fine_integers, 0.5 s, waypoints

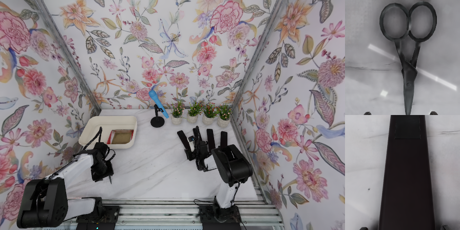R 369 -186 13, 72 33 -61, 41 -91 -1, 62. L 177 314 40, -3 3 -100, 48 -88 -4, 51. Camera -112 -68 870, 68 0 -73, 0 -100 0
36891,-18564,1340,-25982,-5506,-12764,6239,17717,31395,3966,-30115,-7703,309,5116

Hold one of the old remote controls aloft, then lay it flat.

38022,-18076,790,-25716,-5360,-13371,6190,18253,31188,817,-30437,-7577,69,5022
